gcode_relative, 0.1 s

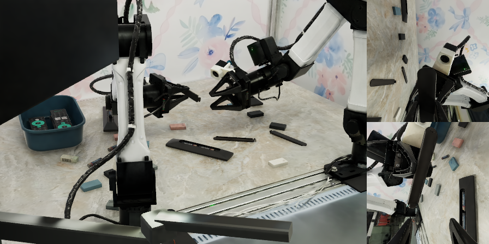R 286 -49 127, 10 96 -27, 31 -29 -90, 45. L 337 17 140, 6 -99 -10, -1 -10 100, 16. Camera -829 658 639, 80 -44 -40, -48 -88 1

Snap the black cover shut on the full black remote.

T1 G91 G1 X-5.0 Y0.2 Z-3.0 A-2.9 B-2.8 C-0.6 S50.7
T2 G91 G1 X-0.9 Y-0.9 Z-2.9 A3.0 B0.9 C1.0 S9.7
